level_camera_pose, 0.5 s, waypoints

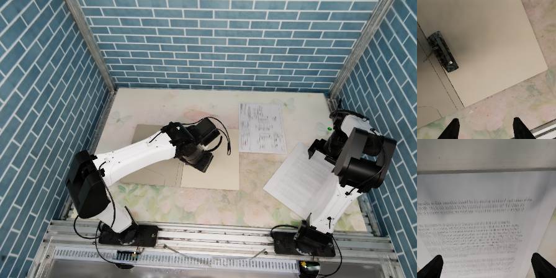R 447 852 463, -3 100 -9, 75 -3 -66, 91. L -39 746 414, 15 95 28, 87 0 -49, 55. Camera 906, -1 82 57, 100 1 0
R612713366497600491575497434091 L490687354515595528587500451055

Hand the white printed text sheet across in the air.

R620714369500600499577499436092 L491687355516594529587500451056
